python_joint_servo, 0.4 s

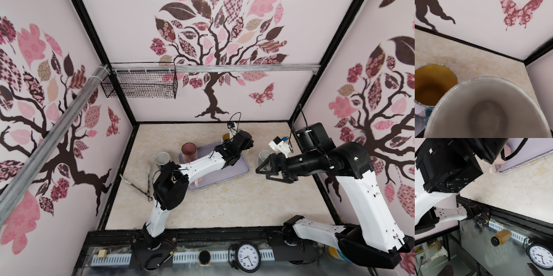R joints 25 66 99 -92 -37 37, 132 -131 360, 12 72 -68, 3 -69 -72, 69. L joints -53 117 97 -10 -27 -48, 414 -114 214, 84 -34 -43, -10 -87 49, 81. Camera -138 75 877, 64 -2 -76, -3 -100 0
right.servo_j([0.436, 1.148, 1.732, -1.608, -0.642, 0.640])
right.gripper.move(0.069)
left.servo_j([-0.917, 2.034, 1.698, -0.174, -0.466, -0.835])
left.gripper.move(0.081)

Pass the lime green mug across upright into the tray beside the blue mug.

right.servo_j([0.897, 0.915, 1.416, -1.482, -0.218, 0.505])
right.gripper.move(0.068)
left.servo_j([-0.975, 2.116, 1.941, -0.709, -0.445, -0.540])
left.gripper.move(0.062)
